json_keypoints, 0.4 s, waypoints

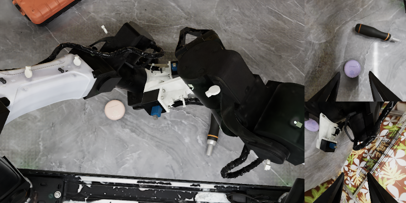R 249 -51 287, 79 26 -56, 38 51 77, 50. L 248 -6 55, 7 -61 -79, -99 -11 0, 65. Camera -6 5 803, 29 2 -96, 6 -100 0
{"right": {"points": [154.9, -82.5, 354.6, 236.1, -69.0, 260.6, 262.5, -33.3, 314.4]}, "left": {"points": [239.5, 67.7, 149.8, 205.5, -10.2, 55.1, 290.0, -1.0, 55.3]}}

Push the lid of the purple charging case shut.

{"right": {"points": [154.9, -82.5, 354.5, 236.1, -69.0, 260.5, 262.5, -33.3, 314.2]}, "left": {"points": [240.3, 66.4, 173.0, 207.3, -13.4, 79.2, 293.0, -4.0, 80.7]}}
